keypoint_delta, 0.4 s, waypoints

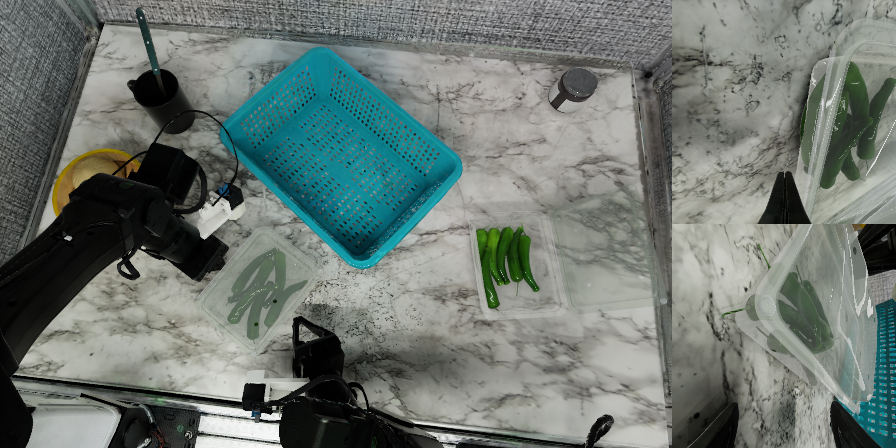R -61 719 20, -44 55 71, 7 -76 64, 64. L -201 702 142, 27 96 -11, 79 -29 -55, 0. Camera 756, 0 96 29, 100 0 0

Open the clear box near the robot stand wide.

R499506501504506496500499502 L502502491500499495501500496
